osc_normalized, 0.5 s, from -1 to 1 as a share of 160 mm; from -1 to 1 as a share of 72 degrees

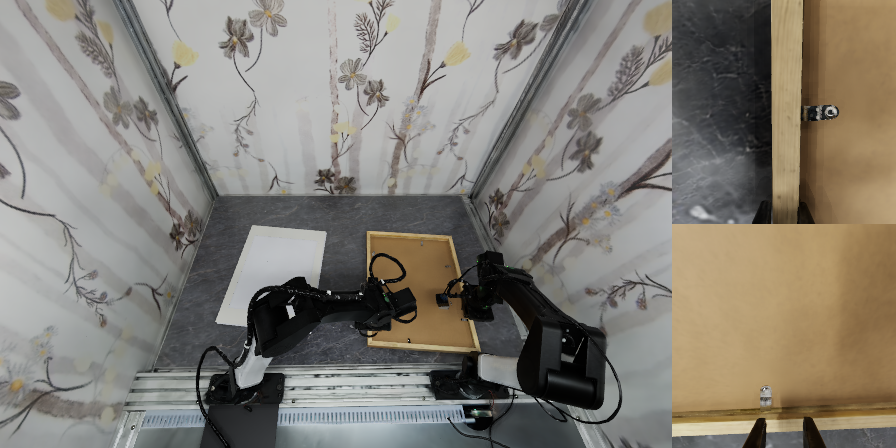R 191 -348 52, 5 0 -100, 99 -11 5, 17. L 177 -47 29, 25 -2 -97, -8 -100 0, 13. Camera -137 74 880, 64 -2 -77, -2 -100 1

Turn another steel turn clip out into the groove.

[0.001, -0.002, 0.006, 0.002, 0.001, 0.004, 0.66, 0.000, 0.000, 0.000, 0.000, 0.000, 0.000, 1.00]
